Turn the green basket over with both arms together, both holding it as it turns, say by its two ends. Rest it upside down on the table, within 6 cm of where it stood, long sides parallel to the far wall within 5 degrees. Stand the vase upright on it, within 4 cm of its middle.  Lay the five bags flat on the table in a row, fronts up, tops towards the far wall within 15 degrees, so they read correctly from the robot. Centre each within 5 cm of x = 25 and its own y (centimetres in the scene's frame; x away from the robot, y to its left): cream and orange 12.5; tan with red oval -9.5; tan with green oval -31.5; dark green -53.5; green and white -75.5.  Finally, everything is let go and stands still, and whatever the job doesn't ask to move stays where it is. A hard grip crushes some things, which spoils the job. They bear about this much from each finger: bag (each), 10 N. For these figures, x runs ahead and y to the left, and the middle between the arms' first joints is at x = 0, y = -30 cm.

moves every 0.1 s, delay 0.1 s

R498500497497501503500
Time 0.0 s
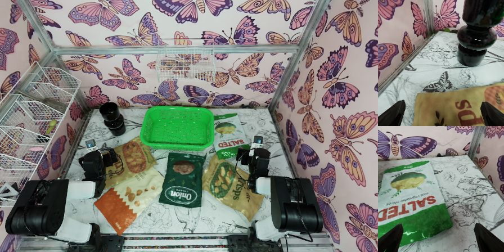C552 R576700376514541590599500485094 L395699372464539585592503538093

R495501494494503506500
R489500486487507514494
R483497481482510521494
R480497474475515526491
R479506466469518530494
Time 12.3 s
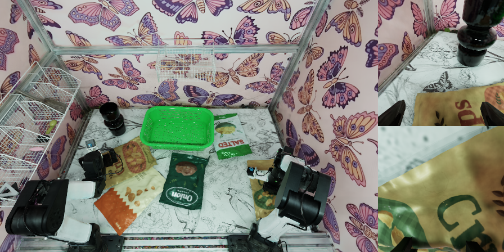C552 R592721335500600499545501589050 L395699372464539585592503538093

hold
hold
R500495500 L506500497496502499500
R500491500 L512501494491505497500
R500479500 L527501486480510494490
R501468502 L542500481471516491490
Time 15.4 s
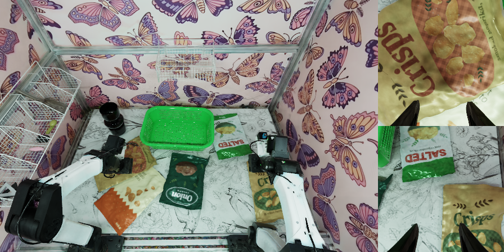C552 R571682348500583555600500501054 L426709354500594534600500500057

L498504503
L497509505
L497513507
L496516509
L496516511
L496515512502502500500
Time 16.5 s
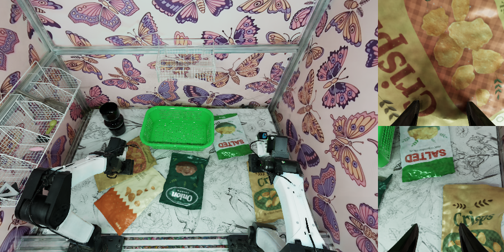C552 R571682348500583556600500501054 L425718357500595532600500500057

L499507509
L498509508
L498509508
L498509507
L499506506
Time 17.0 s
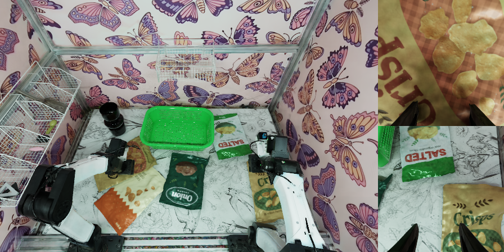C552 R571682348500583555600500501054 L425721358500595533600500500057

L499503505
L499502504
L499502504
L498502503
L498502503
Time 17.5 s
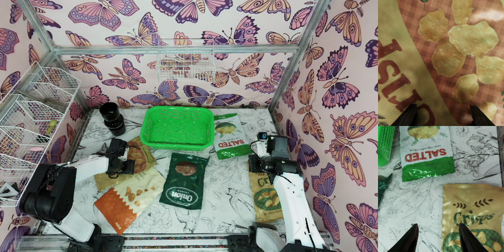C552 R571682348500583555600500501054 L425721359500594533600500500057

L499501502
hold
hold
hold
L500500500499500500487
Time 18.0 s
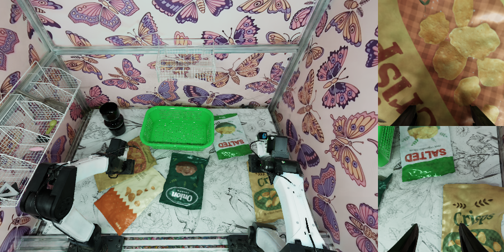C552 R571682348500583555600500501054 L424721360500594534600500499057

L500500500499500500487
L499500500499499500493
hold
hold
hold
L497497494
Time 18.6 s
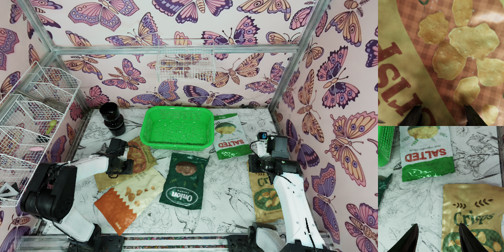C552 R571682348500583555600500501054 L425722360501594534600500499045

L494494489
L490486482
L486479475
L490468480
L496463488
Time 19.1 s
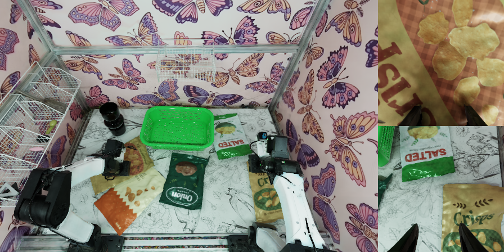C552 R571682348500583555600500501054 L421718356500595532600500501045

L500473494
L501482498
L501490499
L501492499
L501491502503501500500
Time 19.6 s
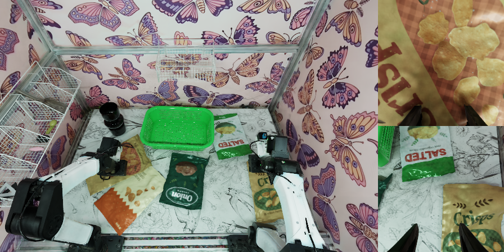C552 R571682348500583555600500501054 L420713353499595530600501501045

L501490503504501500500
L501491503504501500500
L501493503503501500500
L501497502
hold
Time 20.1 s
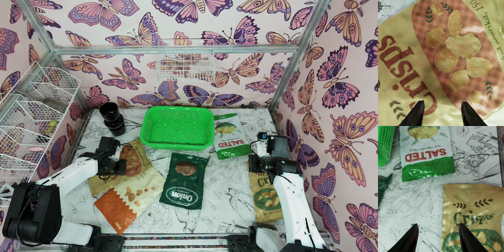C552 R571682348500583555600500501054 L420710353500594533600500500045

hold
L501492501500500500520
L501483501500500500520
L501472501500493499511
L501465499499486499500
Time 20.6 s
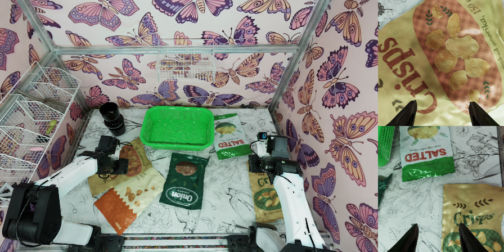C552 R571682348500583555600500501054 L421707354500594534600500500064

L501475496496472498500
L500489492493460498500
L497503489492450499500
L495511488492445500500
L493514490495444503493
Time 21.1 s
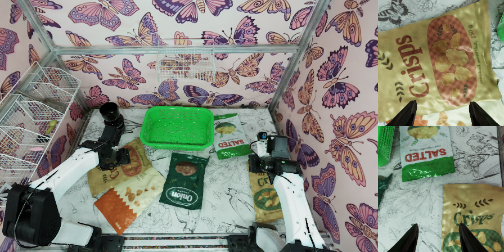C552 R571682348500583555600500501054 L424698356491595530592497539064

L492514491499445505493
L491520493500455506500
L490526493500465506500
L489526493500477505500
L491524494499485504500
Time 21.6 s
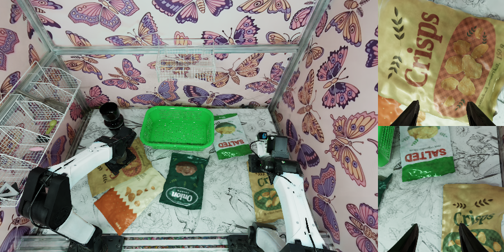C552 R571682348500583555600500501054 L424703355477595522565498576058

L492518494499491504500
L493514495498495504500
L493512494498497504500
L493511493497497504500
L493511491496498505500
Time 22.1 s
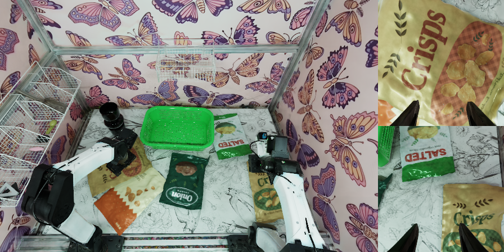C552 R571682348500583555600500501054 L424706356476594523559496581058

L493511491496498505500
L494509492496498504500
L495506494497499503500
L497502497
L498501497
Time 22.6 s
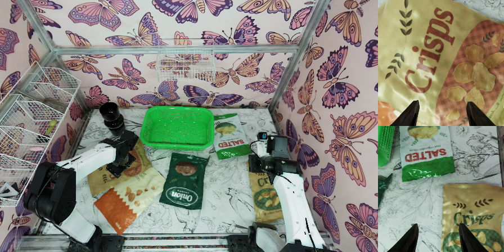C552 R571682348500583555600500501054 L422708355472594520557500582058

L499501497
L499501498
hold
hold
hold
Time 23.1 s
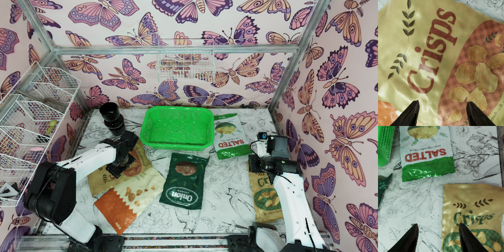C552 R571682348500583555600500501054 L422708354471594519557501582058

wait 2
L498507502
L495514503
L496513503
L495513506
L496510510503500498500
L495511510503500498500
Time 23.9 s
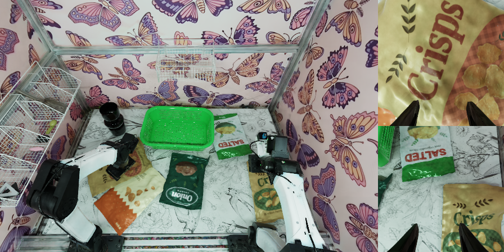C552 R571682348500583555600500501054 L421713353470594517557504582058

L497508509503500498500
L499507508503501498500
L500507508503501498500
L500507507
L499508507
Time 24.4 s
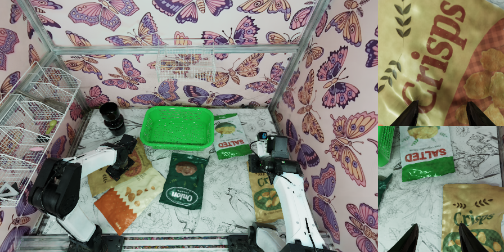C552 R571682348500583555600500501054 L419717354470594517557503582058

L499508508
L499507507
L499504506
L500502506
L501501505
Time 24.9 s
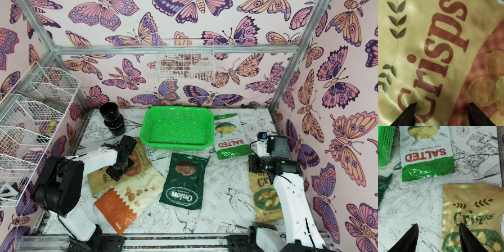C552 R571682348500583555600500501054 L418719355470594518557502582058

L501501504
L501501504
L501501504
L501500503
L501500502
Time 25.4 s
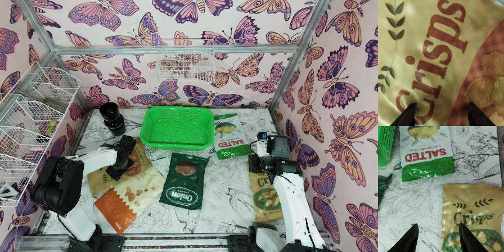C552 R571682348500583555600500501054 L418719356471594519557501582058

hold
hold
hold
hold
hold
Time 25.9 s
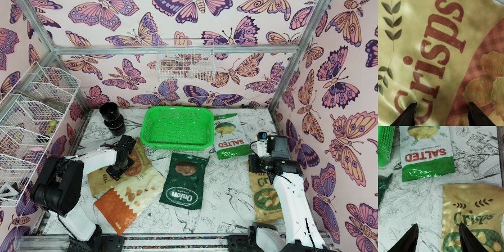C552 R571682348500583555600500501054 L418719356472594519558500582058

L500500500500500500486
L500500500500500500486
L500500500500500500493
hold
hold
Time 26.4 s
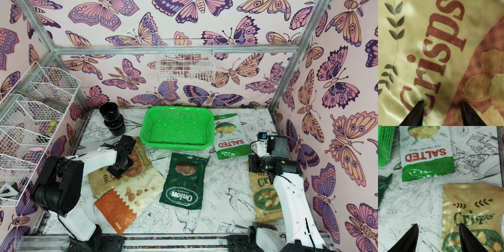C552 R571682348500583555600500501054 L419719356472594519558500582044

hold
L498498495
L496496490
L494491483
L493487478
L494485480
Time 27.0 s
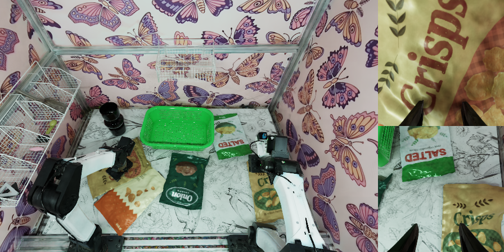C552 R571682348500583555600500501054 L417719353472594519558500582044

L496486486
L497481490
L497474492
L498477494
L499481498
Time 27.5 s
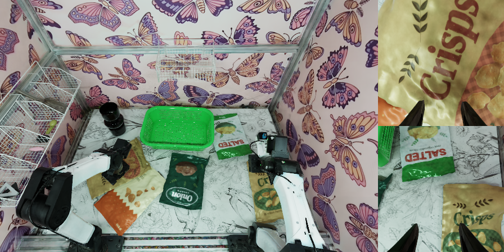C552 R571682348500583555600500501054 L416714348472594518558501582044

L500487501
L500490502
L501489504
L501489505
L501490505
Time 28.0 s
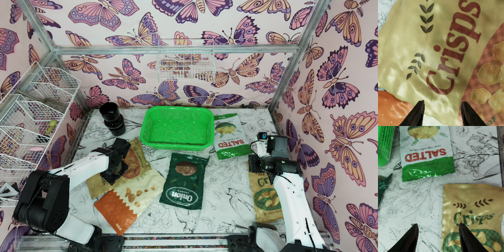C552 R571682348500583555600500501054 L416712347472594517558502582044

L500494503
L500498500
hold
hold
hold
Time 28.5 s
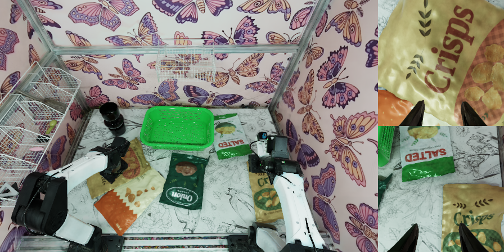C552 R571682348500583555600500501054 L416710348472594519558500582044

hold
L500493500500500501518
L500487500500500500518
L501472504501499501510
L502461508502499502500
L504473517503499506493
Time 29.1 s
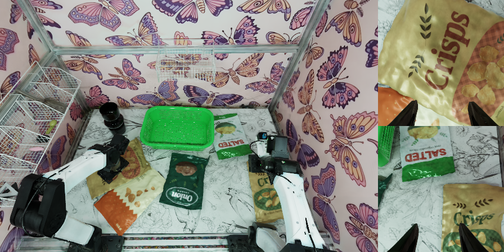C552 R571682348500583555600500501054 L416705349472594520558499582062

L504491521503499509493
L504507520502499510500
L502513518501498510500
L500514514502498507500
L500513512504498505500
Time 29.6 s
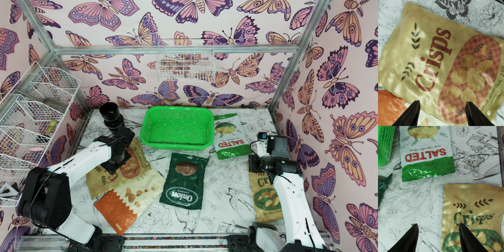C552 R571682348500583555600500501054 L418701356466591523558501581056

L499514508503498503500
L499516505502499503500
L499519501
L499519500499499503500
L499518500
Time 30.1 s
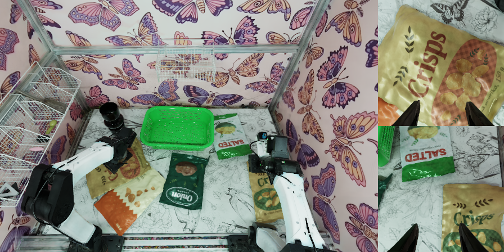C552 R571682348500583555600500501054 L418703358465590526557499582056

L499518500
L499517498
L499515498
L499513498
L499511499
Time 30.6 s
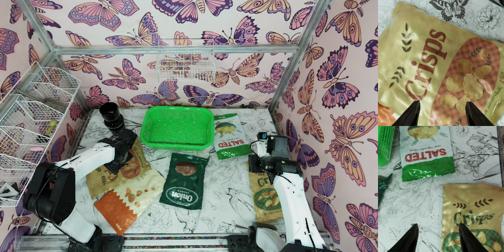C552 R571682348500583555600500501054 L418706359465590526557499582056

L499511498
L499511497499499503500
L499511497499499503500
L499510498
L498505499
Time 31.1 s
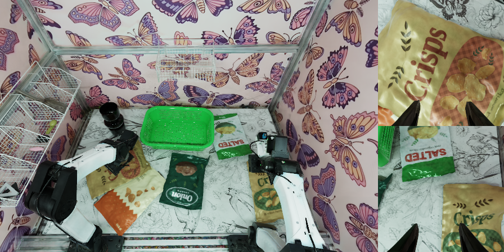C552 R571682348500583555600500501054 L418708358463589525557501582056

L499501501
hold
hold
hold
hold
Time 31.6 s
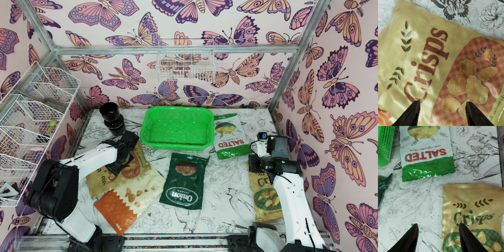C552 R571682348500583555600500501054 L418709359462589525556501583056

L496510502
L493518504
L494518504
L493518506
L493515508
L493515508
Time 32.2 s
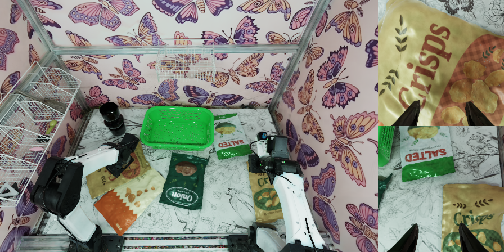C552 R571682348500583555600500501054 L417714359461589525556501583056

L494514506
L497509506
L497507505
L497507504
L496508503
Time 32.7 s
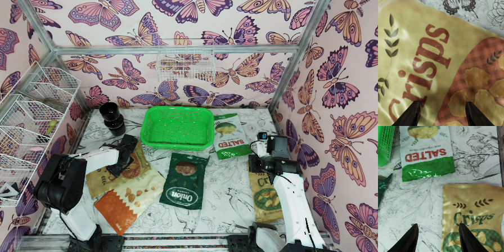C552 R571682348500583555600500501054 L415718361461588526556500583056

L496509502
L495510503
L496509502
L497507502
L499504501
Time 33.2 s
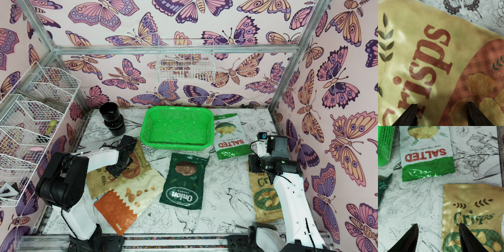C552 R571682348500583555600500501054 L414721362461588526556500583056

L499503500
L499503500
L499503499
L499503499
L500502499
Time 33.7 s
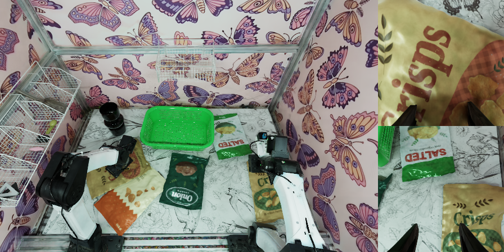C552 R571682348500583555600500501054 L413721362461588526556501583056

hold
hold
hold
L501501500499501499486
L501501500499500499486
